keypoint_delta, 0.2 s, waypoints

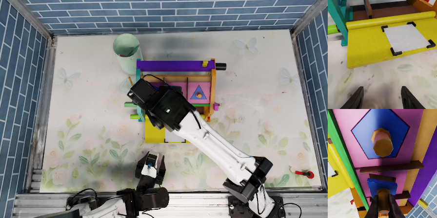R 21 654 218, 20 82 53, 4 -55 83, 13. L -50 827 27, 23 50 83, 96 -1 -27, 55. Camera 868, -2 97 26, 100 2 0

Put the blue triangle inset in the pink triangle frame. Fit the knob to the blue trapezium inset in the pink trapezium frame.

R501500499504493510503508489 L500500500505499499496500501
